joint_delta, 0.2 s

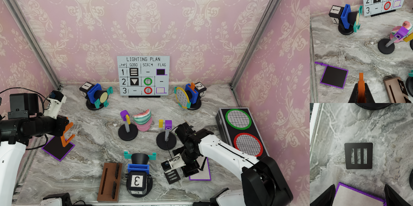R joints 30 78 46 -54 -13 -82, 170 -167 63, -8 20 -98, 93 38 0, 76. L joints 7 61 75 -65 14 17, 268 293 282, 62 -18 -76, -27 -96 0, 8. Camera -127 -39 879, 63 -1 -77, -1 -100 1

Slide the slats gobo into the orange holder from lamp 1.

R501504484522473492501 L500500500500500500492
